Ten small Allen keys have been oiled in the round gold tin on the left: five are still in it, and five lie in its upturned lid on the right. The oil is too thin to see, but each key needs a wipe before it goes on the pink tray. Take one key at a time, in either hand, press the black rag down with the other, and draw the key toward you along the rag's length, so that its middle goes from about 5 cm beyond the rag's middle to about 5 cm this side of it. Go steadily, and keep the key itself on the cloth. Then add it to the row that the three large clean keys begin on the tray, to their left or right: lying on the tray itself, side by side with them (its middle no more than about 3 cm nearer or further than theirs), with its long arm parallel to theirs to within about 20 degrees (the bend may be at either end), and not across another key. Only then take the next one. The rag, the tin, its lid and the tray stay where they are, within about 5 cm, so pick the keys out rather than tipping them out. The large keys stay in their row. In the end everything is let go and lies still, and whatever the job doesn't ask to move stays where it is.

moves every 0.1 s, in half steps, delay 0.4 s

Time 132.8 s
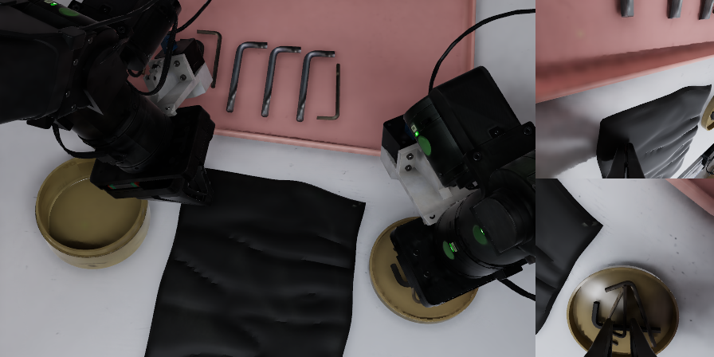C564 R534673316483597517589508545013 L490674327553585492584447489000

R501512506 L496508500
R501510506 L496508500
R500504504 L494510501
L494510501
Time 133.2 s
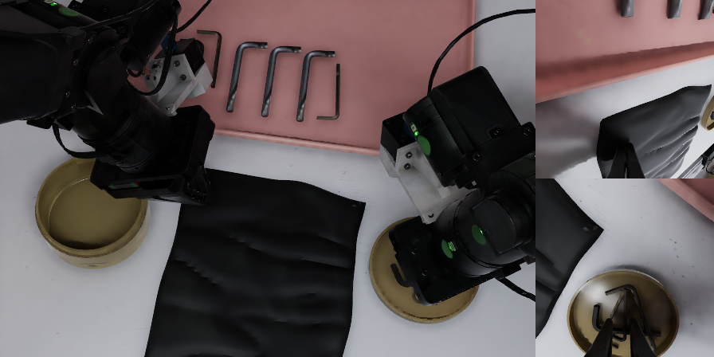C564 R534673316482597518589508545013 L490674327553585492584447489000

L494508501
L496510500
L494510501
L494508501
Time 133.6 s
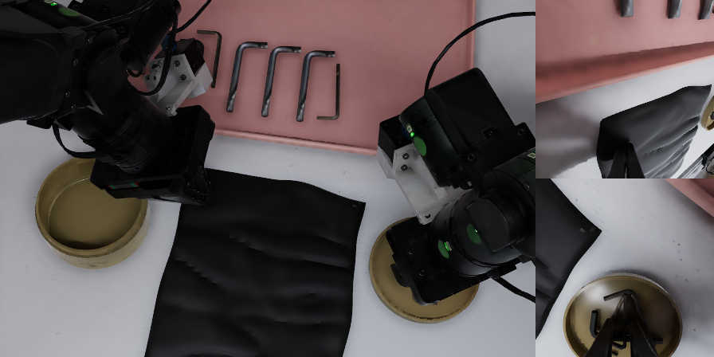C564 R534674317483597517589508545013 L490674327553585492584447489000

R502500500502500500487 L494510501
R502500500502500500487 L494510501
L496508500
L496508500
L494510501
L494510501
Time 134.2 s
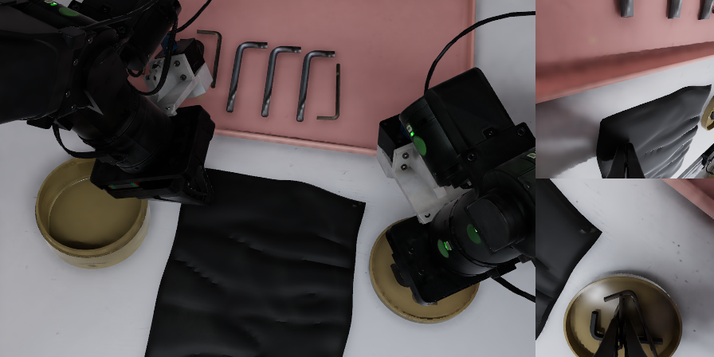C564 R533674317483597517589508545002 L490674327553585492584447489000

R504494498 L494508501
R506490495 L494508501
R507472491 L494508501
R509454489 L494508501
R499440492498504500500 L494510501
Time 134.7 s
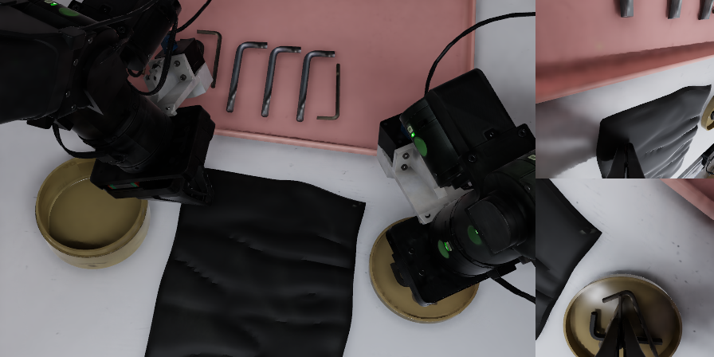C564 R533674317482597518589508545001 L490674327553585492584447489000

R488432501498506500500 L494510501
R442446522492526499500 L494510501
R401464532486546497500 L494508501
R359490540476568498500 L494508501
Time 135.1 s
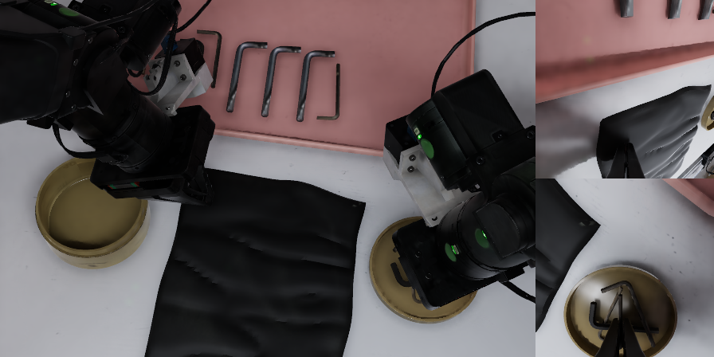C564 R535672315483597518589507545001 L490674327553585492584447489000

R345510543470588499500 L494510501
R371514535472588499499 L494508501
R396510526476580500499 L494508501
R448504503482556498499 L494508501
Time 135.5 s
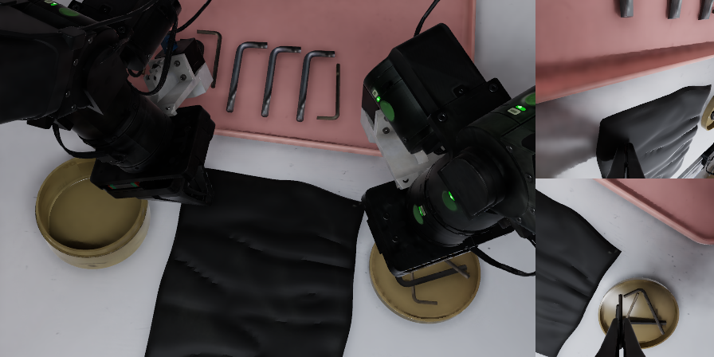C564 R525664320485597517593508536001 L490674327553585492584447489000

R479500492486536497499 L494510501
R496498484488520497499 L494510501
R497496486492512499499 L494510501
R493496491494506501499 L494510501
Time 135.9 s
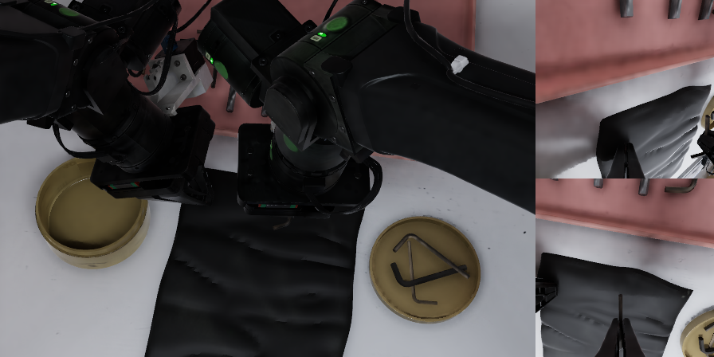C564 R504668329489599512599511501001 L490674327553585492584447489000

R491498495 L494510501
R493500495 L494508501
R496502496 L494508501
L494510501
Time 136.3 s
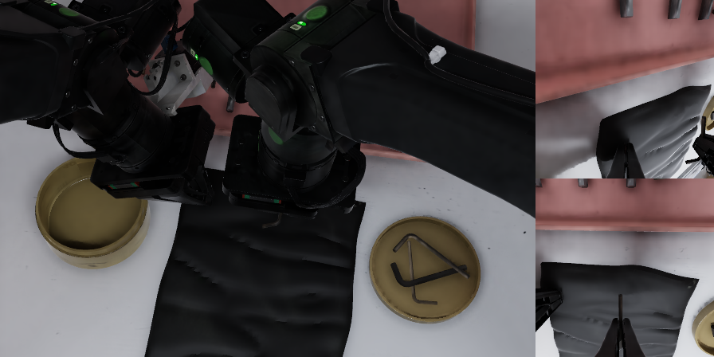C564 R504668328492599509599509489001 L490674327553585492584447489000

L494510501
L494508501
L494508501
L494510501
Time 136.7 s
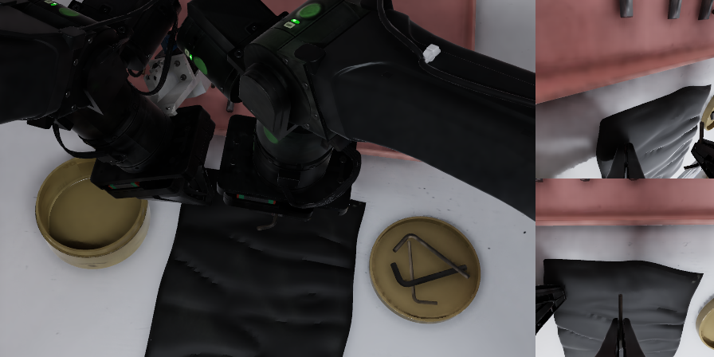C564 R503668328491599508599510488001 L490674327553585492584447489000

L494510501
L494510501
R500506502 L494508501
R500512502498500500499 L494510501
R500524502496500500499 L494508501
R500534502494500501499 L494508501
R500538502494500501499 L494510501
R502538504494500503499 L494510501
R504528496 L494510501
R503520490 L494508501
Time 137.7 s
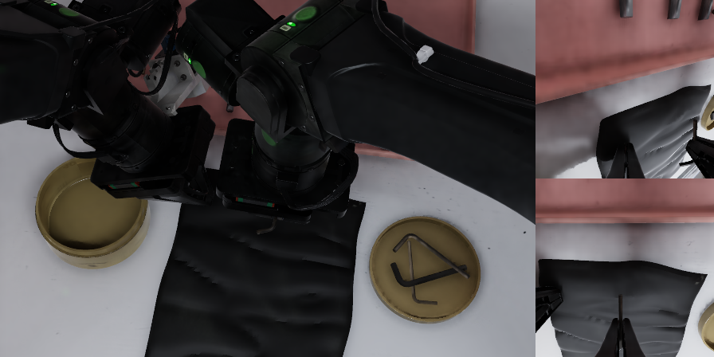C564 R503670327492599506599509487001 L490674327553585492584447489000

R502514476 L494508501
R502510462 L494508501
R503510447 L494508499
R501510432494500499499 L494508501
